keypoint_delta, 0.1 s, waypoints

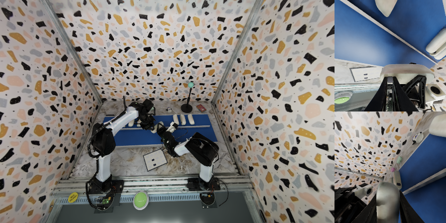R -30 739 503, -35 13 93, 40 92 2, 36. L -86 729 470, 36 93 -2, 77 -28 57, 11. Camera 873, 2 75 66, 100 -3 0

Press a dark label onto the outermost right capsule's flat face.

R499498500507513501493483500 L498500500508497506492503494
